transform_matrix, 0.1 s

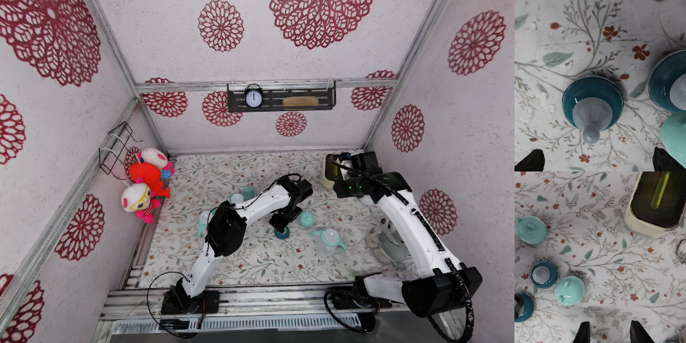R 313 -249 252, 55 9 -83, 13 -99 -2, 30. L 262 -54 80, 1 -1 -100, 71 -71 1, 82. Camera -138 54 895, 64 0 -76, -3 -100 -2
right matrix: 0.822 0.134 0.553 0.313 0.098 -0.991 0.094 -0.249 0.561 -0.024 -0.828 0.252; gripper: 0.030
left matrix: 0.705 0.709 0.006 0.262 0.709 -0.705 -0.015 -0.054 -0.006 0.015 -1.000 0.080; gripper: 0.082

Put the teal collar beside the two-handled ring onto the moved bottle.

right matrix: 0.821 0.134 0.555 0.313 0.097 -0.991 0.094 -0.249 0.562 -0.024 -0.827 0.252
left matrix: 0.705 0.708 0.021 0.264 0.709 -0.705 -0.025 -0.057 -0.003 0.033 -0.999 0.037; gripper: 0.083
